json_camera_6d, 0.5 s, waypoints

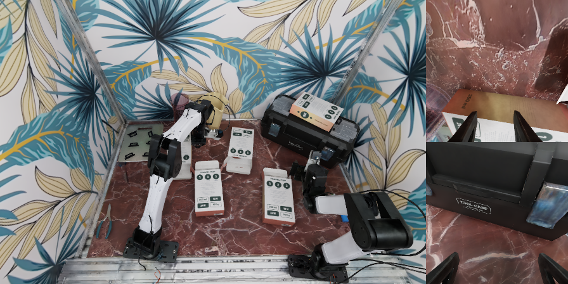R 417 102 923, 30 -46 83, 95 21 -22, 90. L -76 2 1016, -10 49 86, 9 87 -49, 40. Camera 883, 0 -61 -79
{"right": {"position": [0.417, 0.102, 0.923], "rotation": [0.071, -0.861, -0.504, 0.952, 0.208, -0.222], "gripper": 0.090}, "left": {"position": [-0.076, 0.002, 1.016], "rotation": [0.990, -0.031, 0.136, 0.094, 0.869, -0.485], "gripper": 0.040}}

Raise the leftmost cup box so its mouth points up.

{"right": {"position": [0.417, 0.102, 0.923], "rotation": [0.071, -0.861, -0.504, 0.952, 0.208, -0.222], "gripper": 0.090}, "left": {"position": [-0.105, 0.035, 1.039], "rotation": [0.987, 0.028, 0.158, 0.060, 0.850, -0.523], "gripper": 0.039}}
